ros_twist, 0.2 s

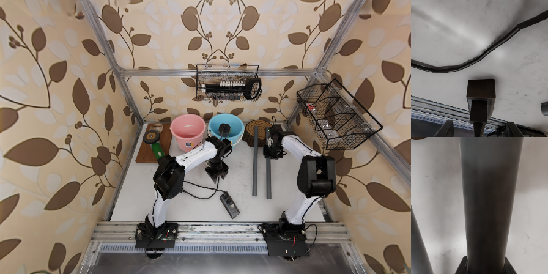R 377 -307 83, 18 -3 -98, -17 -98 0, 25. L 223 1 108, -28 -15 -95, 49 -87 -1, 46. Camera -126 64 888, 63 1 -77, 0 -100 -1

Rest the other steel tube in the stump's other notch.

right_twist: {linear: {x: 0.002, y: 0.001, z: -0.032}, angular: {x: 0.00, y: 0.00, z: 0.00}}
right_gripper: {position: 0.000}
left_twist: {linear: {x: 0.000, y: 0.000, z: 0.000}, angular: {x: 0.00, y: 0.00, z: 0.00}}
left_gripper: {position: 0.046}
